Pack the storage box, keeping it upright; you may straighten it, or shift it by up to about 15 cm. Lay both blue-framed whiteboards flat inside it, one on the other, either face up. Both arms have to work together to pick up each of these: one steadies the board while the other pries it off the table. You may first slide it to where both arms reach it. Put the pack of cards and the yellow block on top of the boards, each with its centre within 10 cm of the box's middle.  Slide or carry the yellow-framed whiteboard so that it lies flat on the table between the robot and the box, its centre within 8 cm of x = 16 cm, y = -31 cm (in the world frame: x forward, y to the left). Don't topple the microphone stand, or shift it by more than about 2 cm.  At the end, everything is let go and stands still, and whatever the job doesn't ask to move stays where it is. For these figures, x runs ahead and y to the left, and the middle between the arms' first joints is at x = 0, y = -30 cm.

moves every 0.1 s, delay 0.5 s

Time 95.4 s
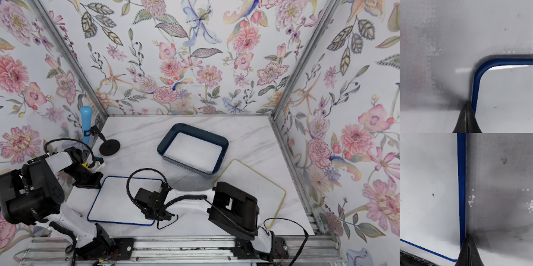C550 R454696297470595506595530495000 L379697329512599496599488496000

R497487511496496517500 L488495500507500500500
R498486516497495519500 L490494493506500501500
R498485522498496519500 L493494487506500501500
R501486528500498518500 L493493485505500502500
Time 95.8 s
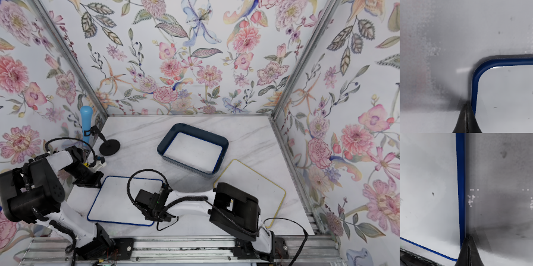C550 R454696297466594506594534494000 L379697329513599495599487492000

R502486531501499518500 L492492485505500502500
R505488528501500515500 L491492488506499503500
R508491526501500512500 L491492490506499503500
R508492520501501508500 L491492496506499503500
